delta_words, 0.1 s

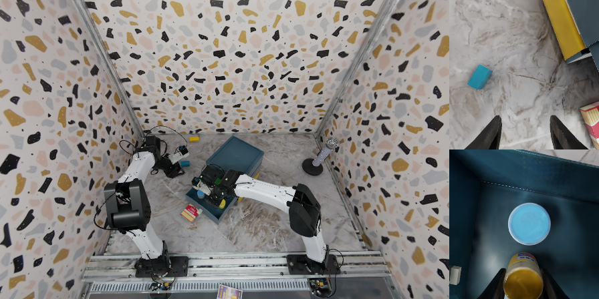R -51 783 362, -32 93 16, 45 0 89, 34. L -210 760 510, 46 83 32, 58 -2 -81, 53. Camera 885, 1 77 64, 100 -1 0

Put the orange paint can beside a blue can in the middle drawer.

R right 4 up 2 near 2 tipaway 0 open 19 L right 0 tipaway 0 close 1
